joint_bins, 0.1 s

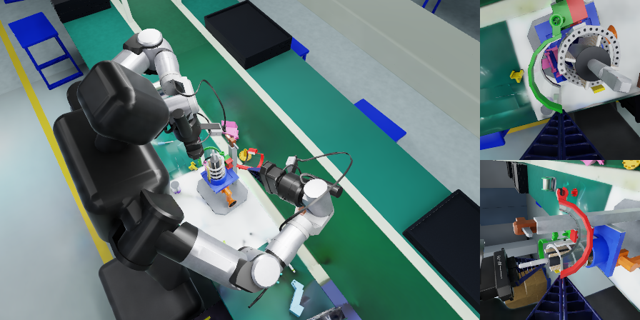R joints -45 -49 23 -75 -122 89 -85, 359 -98 298, -16 90 -40, 9 -39 -92, 3. L joints -88 51 -67 -136 84 90 -1, 240 64 272, 14 -4 -99, -27 -96 0, 3. Camera 26 -536 1228, 29 45 -84, 83 -55 0

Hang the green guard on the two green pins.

128 128 128 128 128 128 128 0 127 126 128 130 128 128 128 0
